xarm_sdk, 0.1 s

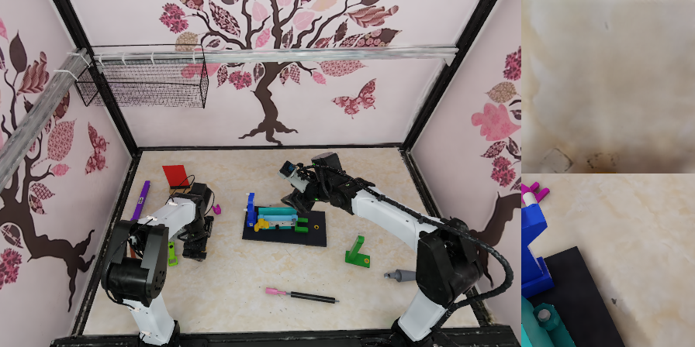R 398 -38 165, 46 59 -67, 84 -53 11, 60. L 299 245 24, 1 0 -100, 99 -10 1, 86. Camera -126 64 894, 64 -1 -77, -3 -100 0
right.set_servo_cartesian([397.9, -37.8, 165.1, 170.7, -47.5, 64.5])
right.set_gripper_position(569)
left.set_servo_cartesian([299.5, 244.7, 23.8, 179.3, 0.1, 84.1])
left.set_gripper_position(821)

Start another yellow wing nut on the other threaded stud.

right.set_servo_cartesian([397.9, -37.8, 165.1, 170.8, -47.4, 64.4])
right.set_gripper_position(572)
left.set_servo_cartesian([298.6, 244.4, 23.6, 179.7, 0.3, 84.1])
left.set_gripper_position(440)
